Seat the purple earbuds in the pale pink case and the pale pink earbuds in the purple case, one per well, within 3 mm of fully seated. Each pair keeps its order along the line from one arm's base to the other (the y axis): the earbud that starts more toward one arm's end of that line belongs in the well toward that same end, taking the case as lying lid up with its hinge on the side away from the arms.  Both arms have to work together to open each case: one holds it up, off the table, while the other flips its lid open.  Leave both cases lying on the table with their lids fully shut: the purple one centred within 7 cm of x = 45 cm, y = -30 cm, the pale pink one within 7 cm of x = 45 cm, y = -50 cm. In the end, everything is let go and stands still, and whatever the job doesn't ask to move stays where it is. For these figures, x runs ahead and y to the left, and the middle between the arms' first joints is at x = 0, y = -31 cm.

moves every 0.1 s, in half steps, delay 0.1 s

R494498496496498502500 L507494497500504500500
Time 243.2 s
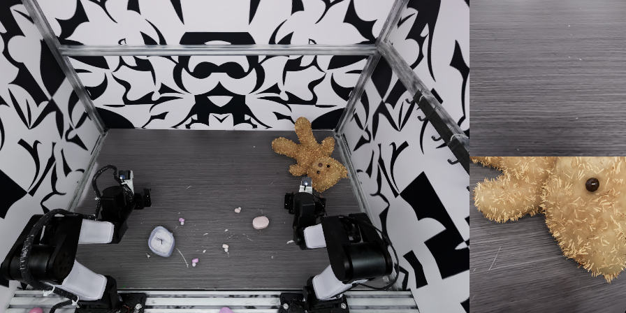C551 R570709373531546583595483474095 L409707379498546589600501502095

R489494494492498501500 L515490494502510499500
R473486487482494503500 L536478488503520497500
R459476484474492506500 L555462482505532496500
R446478474464490508493 L576456474507544495495
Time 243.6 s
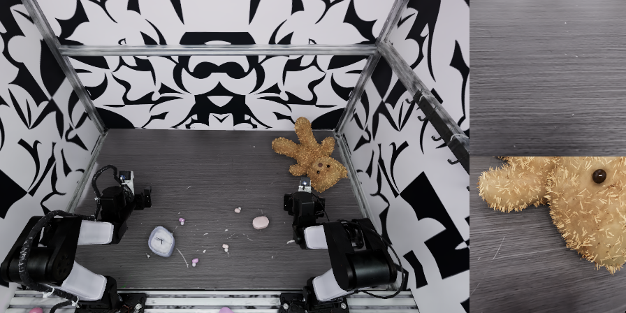C551 R568708372529551581596481477095 L411707379501547588600501499095

R443492461452490509493 L590460468507552495495
R460514456455494507500 L574480470501542497500
R459522448448494506500 L580488468501546497500
R455520443445492507500 L585486465503550497500
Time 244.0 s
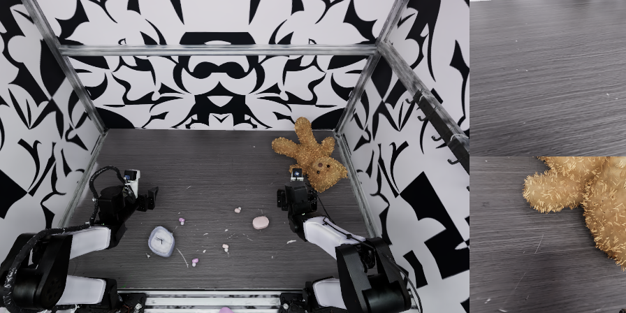C551 R559703371522563574597482486088 L421700376519543588598498480090

R463508457459494506500 L569486472503542497500
R458504455457494507493 L575484467505546496494
R456512445451492507493 L583484464507550495494
R440508442445490507492 L598484460509558494495
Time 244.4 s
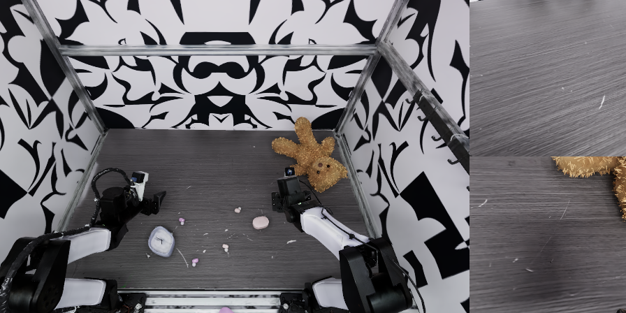C551 R552703366516577561598483495083 L431700372536543583592497461086

R437508441441490509500 L605484455508562493500
R439516434438490508500 L605488455510564492500
R442520426436488507500 L603494456510564492500
R441520425434488507500 L604496460511564491494
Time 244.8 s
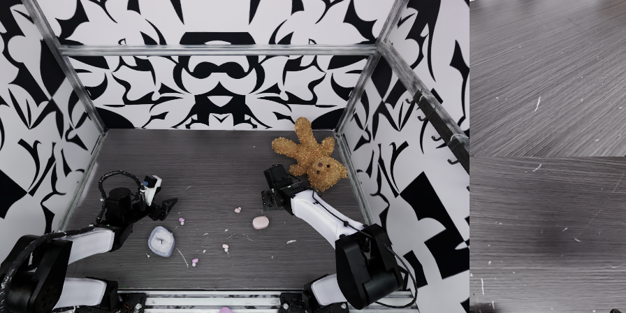C551 R541702362508590542599488507077 L445700366558541570578494438083

R441518425434488507500 L603490462515564490494
R447518429439490505500 L605484466519564488500
R454518430443490504500 L602484469521564487500
R473512440458494502500 L575478478520548490500
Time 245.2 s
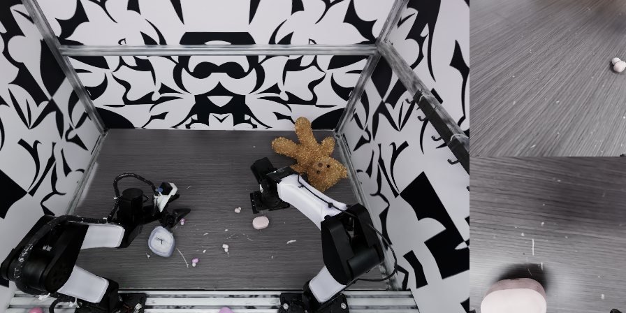C551 R530704356502598518598496517077 L459704360577539550558491419078

R484508450468498500500 L572484475520548490500
R492506458474498500500 L575490472519550488500
R493504468478500498500 L566496475515542490500
R498504473482500499500 L566502471513544490500
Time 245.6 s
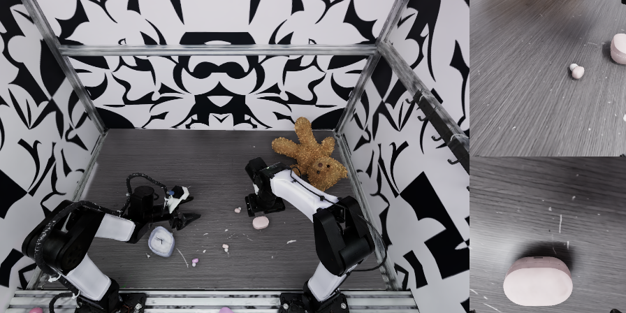C551 R527705352500600505598499520077 L470706357587535534539493408078

R501502476486500497500 L561500471515542490500
R504500477488500496500 L563504474513542488500
R504500479490500496500 L556506473511538489500
R503500481490500497500 L544504476511534489500
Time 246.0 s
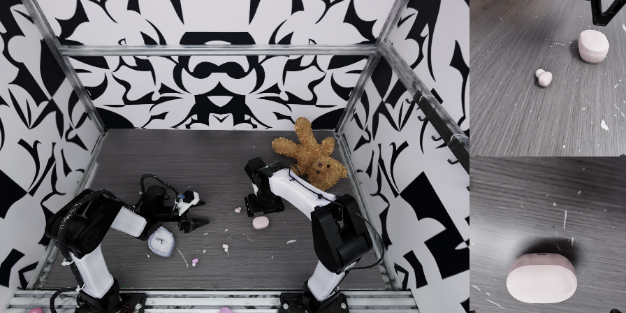C551 R526706351499600503598500520077 L478709354593532519522494403078

R504502483492500497500 L537500479511530491500
R504502488495502498500 L531498481510526492500
R501502493 L527498482508522493500
L523498482506520493500
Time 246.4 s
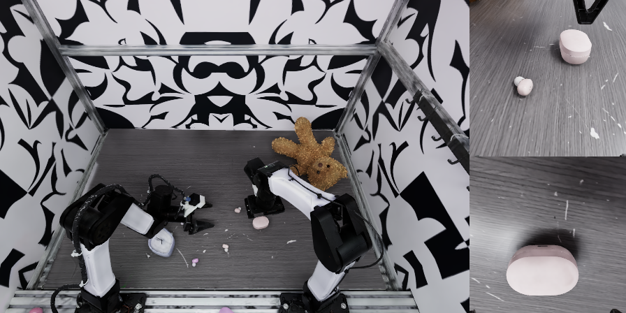C551 R527706349500600500598500520077 L483711352595530510512496401078

L521500483506518493500
L519500484504518494500
L519502484504518494500
L518500486504518494500
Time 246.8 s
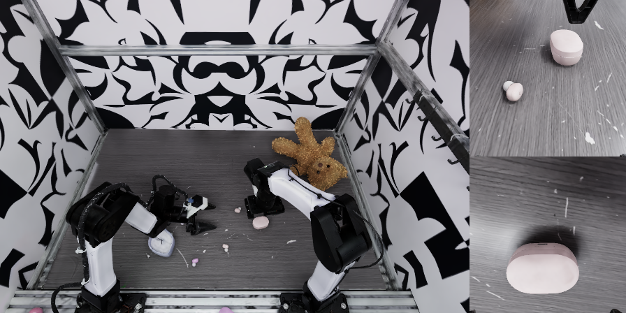C551 R527706349501600499598500519077 L485713351595529506507497400078

L514500486504514494500
L510496487502512495500
L507494486502510495500
L507494486502510495500
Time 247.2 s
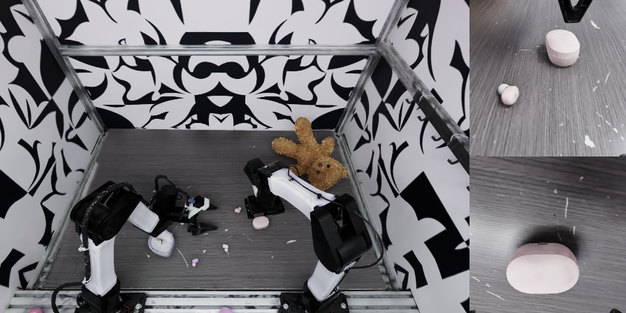C551 R527706349501600499598500519077 L487713351596529504505497400078

L507494486502510495500
L506496489501508497500
L504498494501506497500
hold
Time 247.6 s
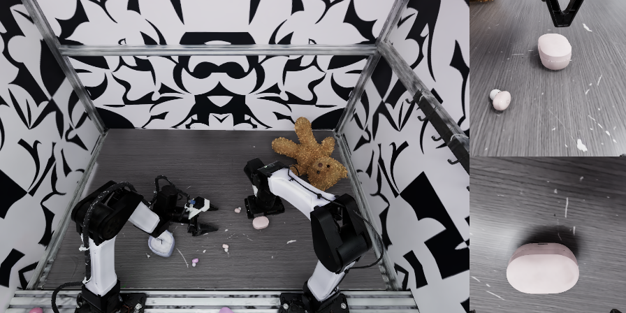C551 R527706349501600499598500519077 L487713350596527501501498400078

hold
hold
hold
hold
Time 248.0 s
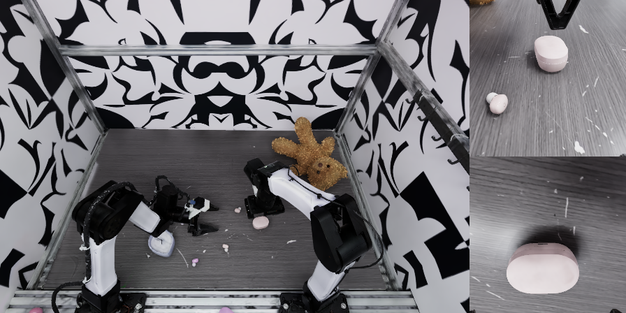C551 R527706349501600499598500519077 L488713349596526500500498400078

R502506499
R501512497500498500500
R501526497499496498500
R501538497
R498532501
R497530503504496500500
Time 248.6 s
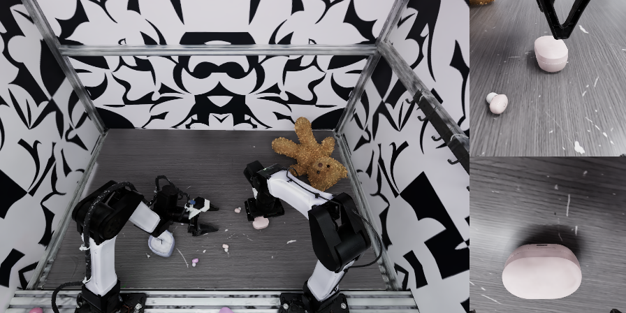C551 R527709348501600498598499520077 L488713349596526500500498400078

R496526506505496502500
R498526505504496500500
R499522507
R499522507
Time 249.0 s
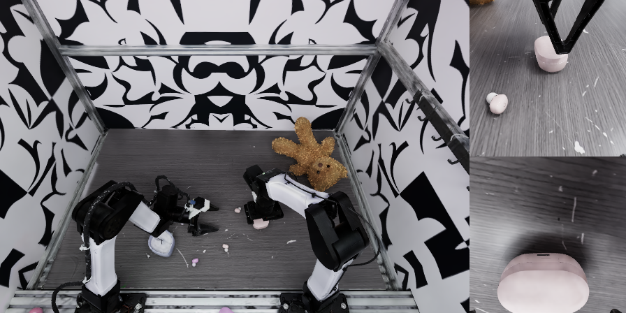C551 R527713348501600498598499520077 L488713349596526500500498400078

R500522504
R502522504
R502518504
R500516504
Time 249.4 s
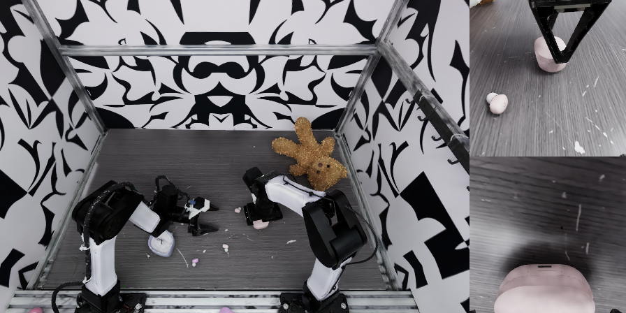C551 R527716348501600499598499520077 L488713349596526500500498400078

R500512504
R502508504
R503506503
R503506501
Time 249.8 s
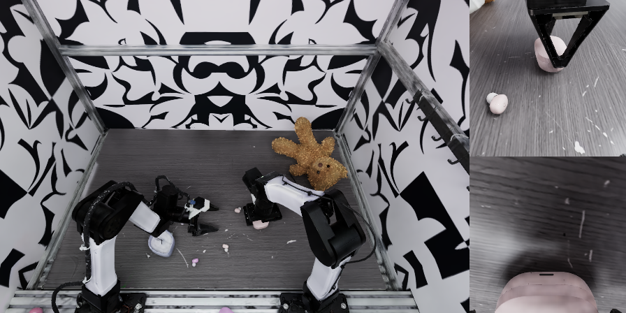C551 R526717348501600499598499520077 L488713349596526500500498400078

R503506501
R504506500
R503504501
R503502503
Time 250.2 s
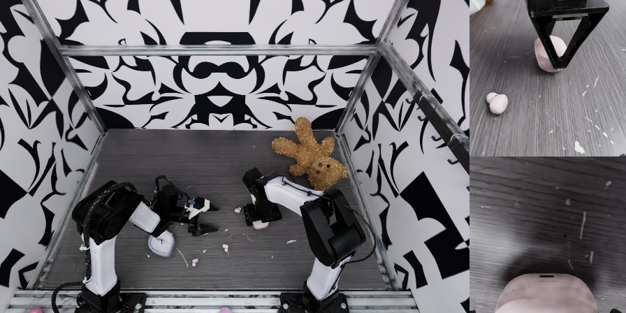C551 R526717348501600499598499521077 L488713349596526500500498400078

hold
R503500501502500499495
R503500501502500499495
R500500500500500500491
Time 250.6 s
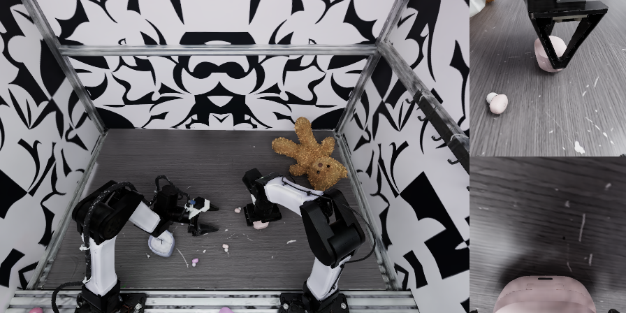C551 R526718348501600500598499522074 L488713349596526500500498400078

R501498502500500500491
R501498502501500502491
R499498503501500502491
R498498501501500502491
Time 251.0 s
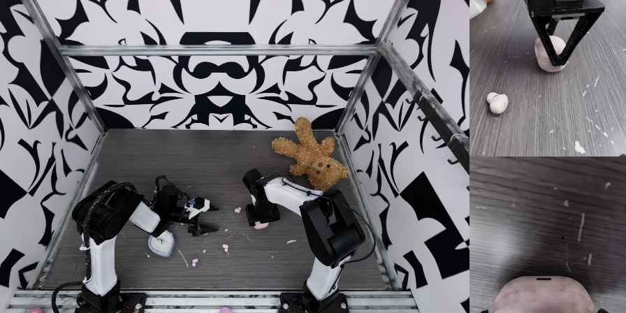C551 R527718348501600500597499522061 L488713349596527500500498400078

R498498501500500500491
R500498500500500500495
R500498500500500500495
R500492500500500500495 L497492497501496502500
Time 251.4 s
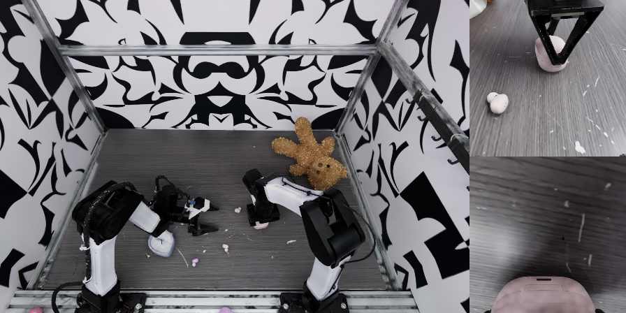C551 R527718348501600500597499522059 L488713349596527500500498400078

R498484501500500500506 L496482495501494502500
R496472500501504502500 L491462489501484502500
R491460504501508502500 L486442482503478501500
R482450503500518504500 L482426477504470498500
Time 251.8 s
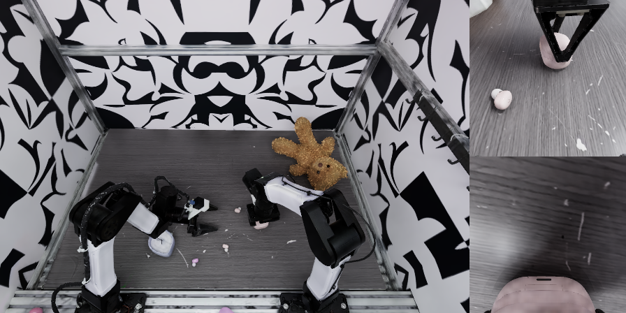C551 R527717348502600499598498522059 L487711349596528504505498400078

R473444502498528505500 L482422482506462498500
R464450497494540507500 L480432482504458494500
R459456491491548506500 L479440487503454490500
R458466487488554507500 L478454494502456488500
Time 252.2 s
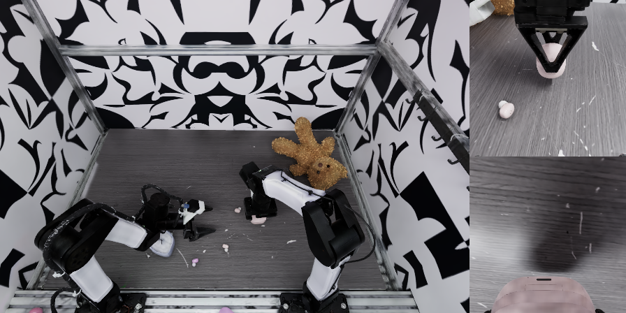C551 R523711350500600500599500510059 L484701344594528519520500402078

R457474485485558506500 L480460498503458486500
R457478485483560505500 L483464505503466486500
R455478486483562505500 L487468505505474487500
R453476487483562507500 L490468508506482489500
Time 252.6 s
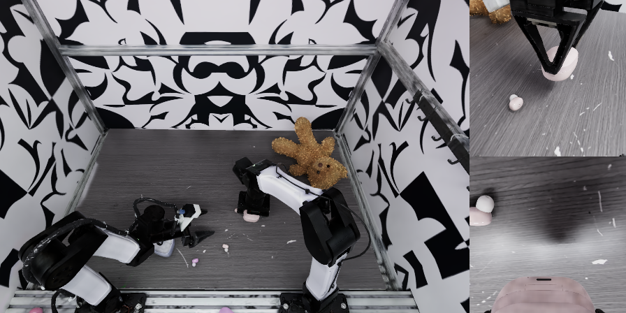C551 R516706350496600496599503485059 L482699341590526535536498407078

R455476486483562507500 L493470505509488490500
R456476488483560507500 L495470504509494490500
R454476488483560505500 L496472502508496493500
R452476489483560505500 L497476499506498493500
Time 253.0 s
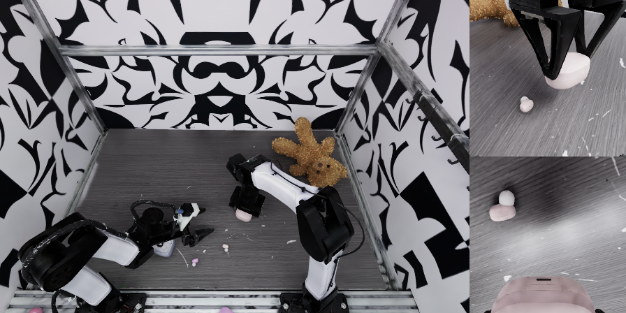C551 R510703349491599493591505458059 L481698343589524540541498409078

R452476487483560505500 L497478497506498493500
R453476487483560505500 L497482497507498495500
R454476488483562505500 L499488498
R457478489484558504500 L502492499
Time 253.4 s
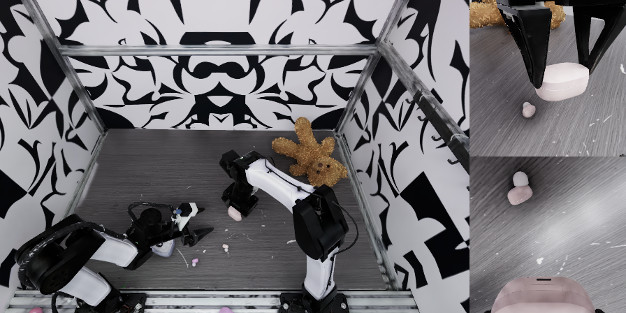C551 R503699349486599491576505435059 L481696342589522541543499410078

R461480490484552504500 L502496499
R468482489486544503500
R477488492488532503500
R480490493490528502500
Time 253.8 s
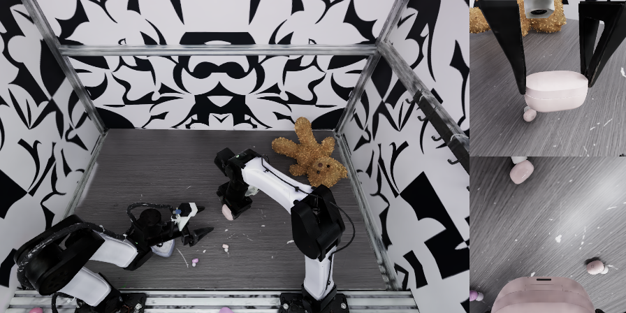C551 R498696349481598490559503420059 L481695343589520542543499410078

R480492493492524501500
R477490492493524503500
R476488495493522503500
R477488496493522503500
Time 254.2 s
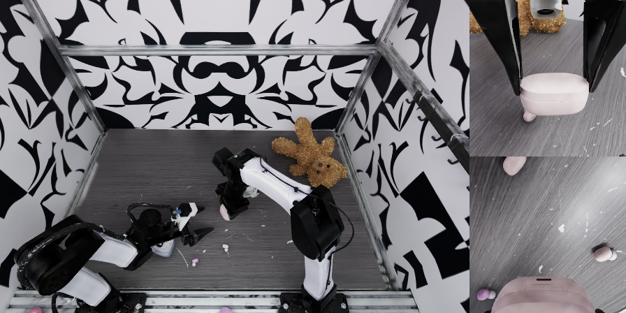C551 R496695348480597490550501413059 L481695342589520542543499410078

R478488498493520505500
R485492495494514502500
R489496494494510502500
R490496496496506502500
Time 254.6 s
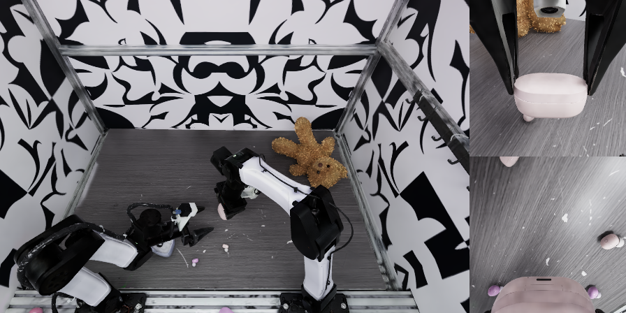C551 R494694348478597490543500410059 L481695342589520542543499410078

R490496497
R490496497
R492498497
R497498497
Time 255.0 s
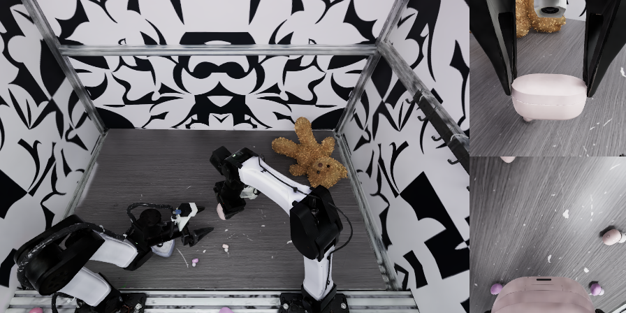C551 R493694348477597490541500409059 L481695342589520542543499410078

hold
hold
hold
hold
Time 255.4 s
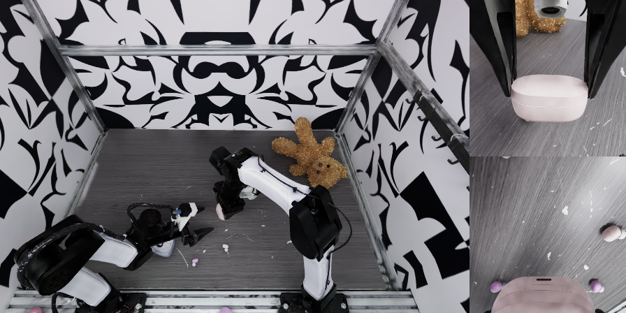C551 R493694348477597489541499409059 L481695342589520542543499410078

hold
L505500502
L510500504
L522500511499500503500
L534500519
L541502526
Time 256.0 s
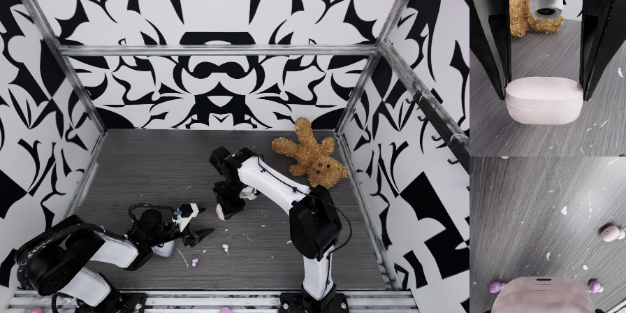C551 R493694348477597489541499409059 L482695342589520541542500409078

L540510529498498505500
L529516523496498506500
L524516521496498506500
L521518520495498504500
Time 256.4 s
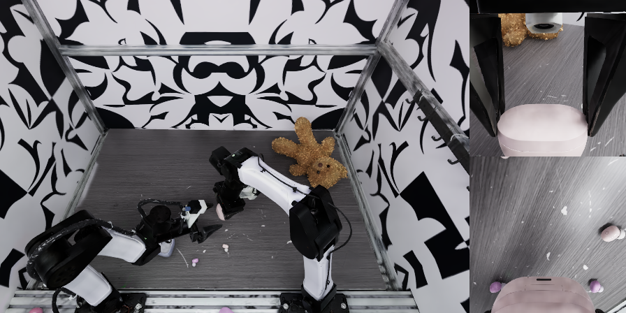C551 R493694348477597489541499409059 L488694345589520541541501409078

L523518519495498504500
L517516515
L517512515
L517512515
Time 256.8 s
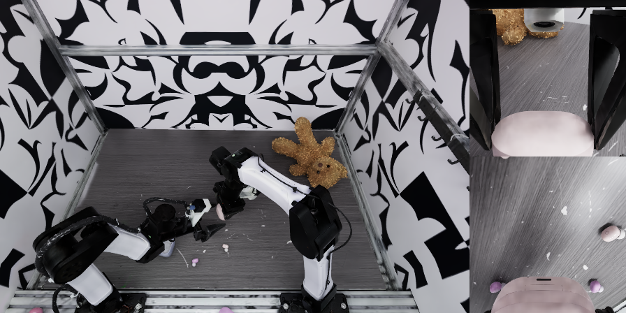C551 R493694348477597489541499409059 L490695346589521541541501409078

L519514516
L517512515
L515510516
L510508513
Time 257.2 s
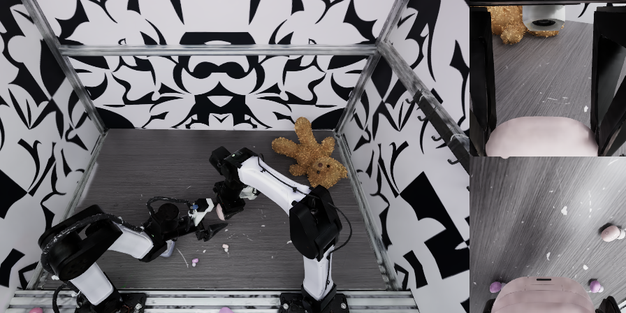C551 R493694348477597489541499409059 L492696347589521541541501409078

L509506511
L508506510
L508506510
L508506510
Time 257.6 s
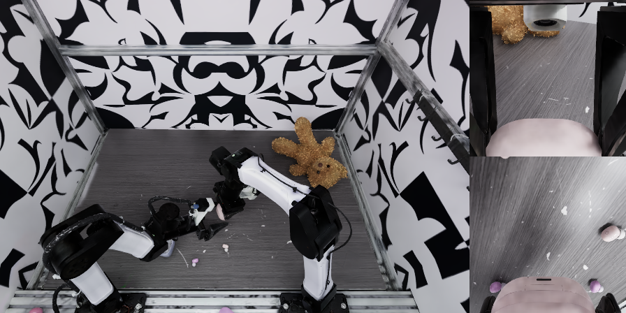C551 R493694348477597489541499409059 L493696347589521541542501409078

L506506509
L502506504
L500504500
hold
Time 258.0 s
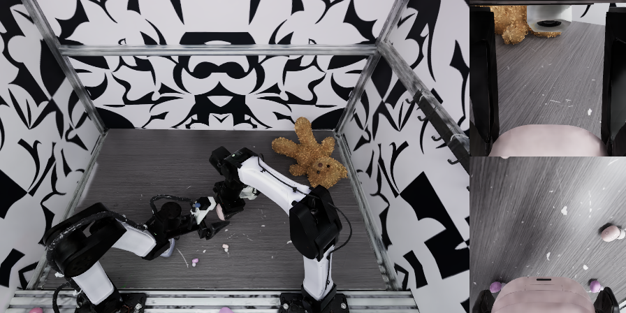C551 R493694348477597489541499409059 L494696348589522541542501409078

L500502500500500500492
L500502500501500502492
L500502500500500500484
L500500500500500500484
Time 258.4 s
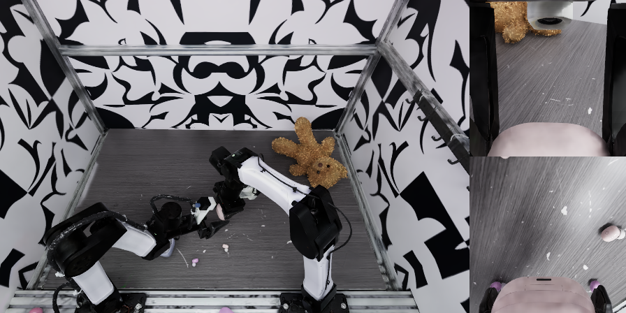C551 R493694348477597489541499409059 L493697348588522541542500409067

L500498500500500500484
L500496500502500499484
L500496500502500499484
L500496500502500499492
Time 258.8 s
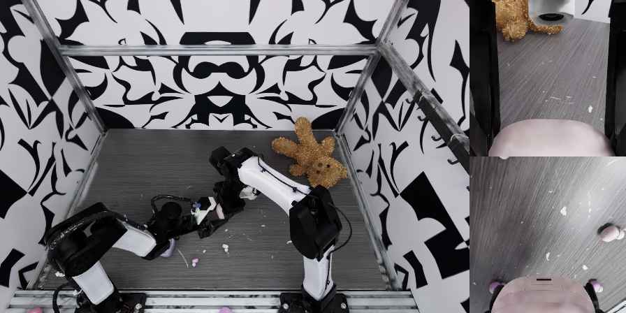C551 R493694348477597489541499409059 L493697348588523541542500409058

L500496500502500499492
R500500500499500503500 L500496500502500499492
R500500500497500508500 L500496500
R500498500493500516500
R500496496488498524500
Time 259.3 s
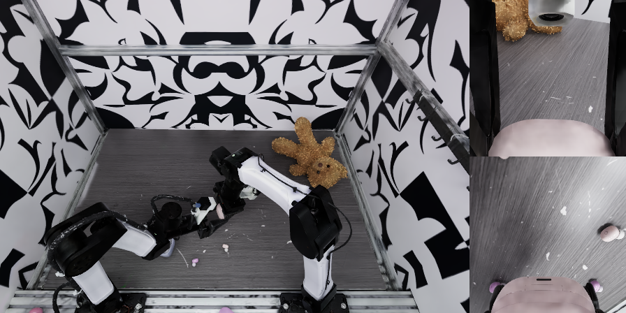C551 R493694348476596488541499409059 L493697348588523541543500410058

R502494495483498533500 L502496499
R505490496482500540500 L502494499
R505486496482500542500 L502490499506502498490
R507484495483500544500 L504488498506504498490
